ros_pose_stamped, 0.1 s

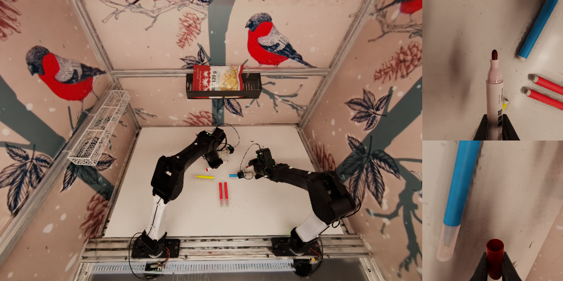R 383 -162 45, 58 22 -78, 72 31 62, 15. L 366 37 87, 5 -17 -98, -90 -43 3, 15. Camera -118 64 881, 64 0 -77, -1 -100 0
right_pose: {position: {x: 0.3828, y: -0.1623, z: 0.0450}, orientation: {x: 0.521, y: 0.788, z: 0.267, w: 0.191}}
right_gripper: {position: 0.0152}
left_pose: {position: {x: 0.3661, y: 0.0373, z: 0.0872}, orientation: {x: 0.842, y: -0.533, z: 0.067, w: 0.058}}
left_gripper: {position: 0.0147}

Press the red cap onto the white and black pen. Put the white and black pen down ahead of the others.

right_pose: {position: {x: 0.4184, y: -0.1215, z: 0.0853}, orientation: {x: 0.468, y: 0.738, z: 0.411, w: 0.260}}
right_gripper: {position: 0.0000}
left_pose: {position: {x: 0.3722, y: 0.0347, z: 0.0887}, orientation: {x: 0.852, y: -0.517, z: 0.068, w: 0.047}}
left_gripper: {position: 0.0000}
